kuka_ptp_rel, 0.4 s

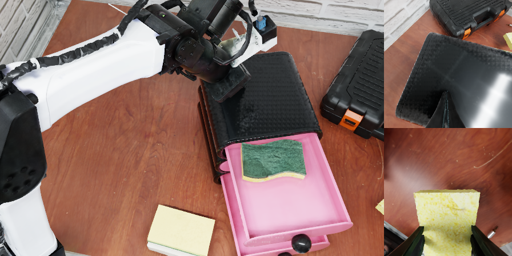R joints -17 78 47 -55 -10 -66, 222 -347 70, 10 13 -99, 75 -67 -2, 64. L joints -33 101 88 -40 12 16, 368 16 201, 37 -50 -79, -80 -60 0, 0. Camera -101 24 766, 53 9 -84, 18 -98 1

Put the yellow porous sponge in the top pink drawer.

R: PTP_REL {A1 1.48, A2 -1.65, A3 4.07, A4 -6.31, A5 -0.28, A6 -2.26}
R: GRIP(23.0)
L: PTP_REL {A1 -0.09, A2 0.11, A3 0.21, A4 -0.24, A5 -0.23, A6 0.41}
